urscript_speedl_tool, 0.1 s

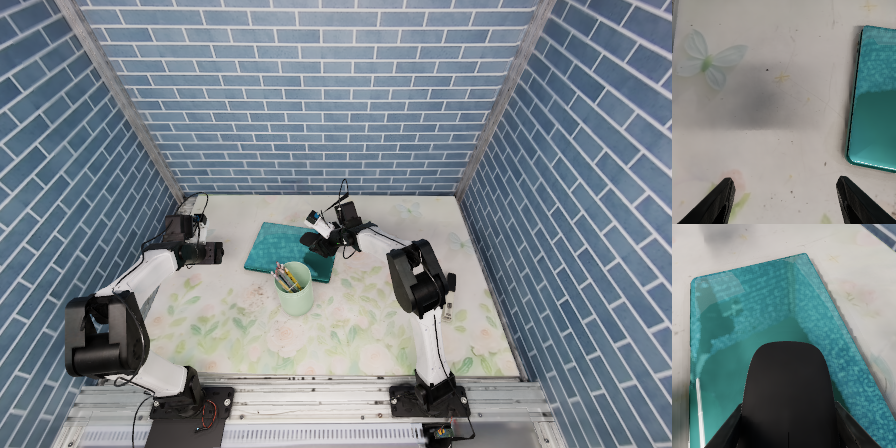R -62 803 586, -69 65 31, 43 2 90, 57. L -399 773 521, -1 82 57, 100 0 1, 73. Camera 886, 0 77 64, 100 -1 0

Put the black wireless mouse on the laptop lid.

speedl(in_tool([0.156, -0.091, 0.184, 0.31, 0.03, -0.28]), a=5) # right
rq_move(208) # right
speedl(in_tool([0.000, 0.000, 0.000, 0.00, 0.00, 0.00]), a=5) # left
rq_move(51) # left
